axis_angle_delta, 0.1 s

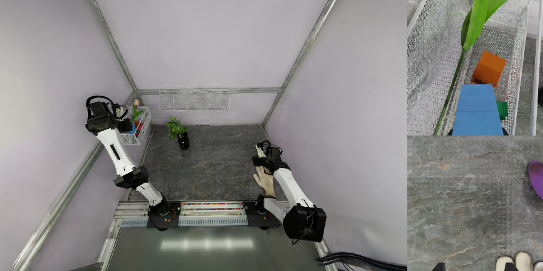R 288 -318 140, 63 6 -78, 9 -100 0, 49. L 365 491 399, 67 14 -73, 23 -97 2, 31. Camera -117 55 900, 63 0 -78, -1 -100 0

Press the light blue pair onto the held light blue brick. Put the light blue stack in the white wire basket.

right position: 0.0 0.0 0.0; rotation: 0.82 0.00 0.58 0.1; gripper: 5.0
left position: -0.2 -0.3 -0.6; rotation: 0.02 0.95 -0.30 1.6; gripper: 1.7
